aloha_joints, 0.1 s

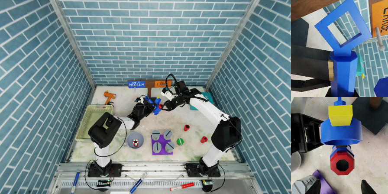R joints 22 100 89 -54 -25 -13, 359 -83 196, 21 54 -82, 69 -67 -27, 55. L joints -35 107 49 43 6 -70, 408 -5 143, 73 -64 -25, -3 -39 92, 23. Camera -128 61 883, 64 -1 -77, 0 -100 1
[-0.616, 1.863, 0.862, 0.746, 0.101, -1.224, 0.24, 0.385, 1.744, 1.560, -0.935, -0.428, -0.233, 0.58]

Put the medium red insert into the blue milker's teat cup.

[-0.666, 1.853, 0.872, 0.659, -0.105, -1.256, 0.00, 0.375, 1.644, 1.468, -0.927, -0.430, -0.244, 0.59]
